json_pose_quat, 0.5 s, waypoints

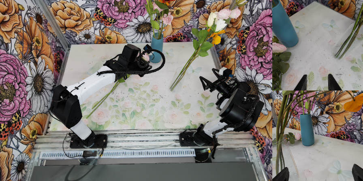R 318 -368 185, 85 53 0, 53 -85 -1, 95. L 349 -35 236, 47 -66 -58, -79 -61 5, 32. Camera -160 22 888, 48 1 -88, -1 -100 -2
{"right": {"position": [0.318, -0.368, 0.185], "rotation": [0.200, -0.681, -0.192, -0.678], "gripper": 0.095}, "left": {"position": [0.349, -0.035, 0.236], "rotation": [0.219, 0.803, -0.384, 0.400], "gripper": 0.032}}

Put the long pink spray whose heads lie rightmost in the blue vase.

{"right": {"rotation": [0.199, -0.681, -0.192, -0.679], "gripper": 0.094}, "left": {"position": [0.362, 0.033, 0.195], "rotation": [0.152, 0.864, -0.401, 0.265], "gripper": 0.033}}
